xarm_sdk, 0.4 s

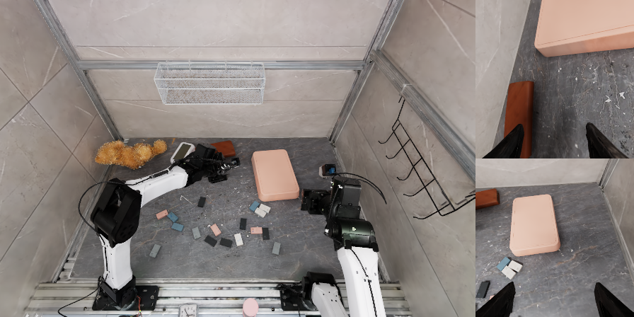R 255 -321 243, 79 -1 -62, -2 -100 -1, 82. L 455 -7 128, 58 -47 -66, -81 -23 -55, 62. Camera -129 -61 870, 65 0 -76, 0 -100 0
right.set_servo_cartesian([255.5, -320.6, 243.3, -179.1, -52.0, -2.0])
right.set_gripper_position(765)
left.set_servo_cartesian([455.0, -7.3, 128.4, -140.5, -30.9, -97.4])
left.set_gripper_position(571)

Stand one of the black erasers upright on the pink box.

right.set_servo_cartesian([255.4, -320.6, 243.3, -179.1, -51.9, -2.0])
right.set_gripper_position(757)
left.set_servo_cartesian([452.7, -4.4, 113.3, -143.1, -29.6, -95.7])
left.set_gripper_position(574)
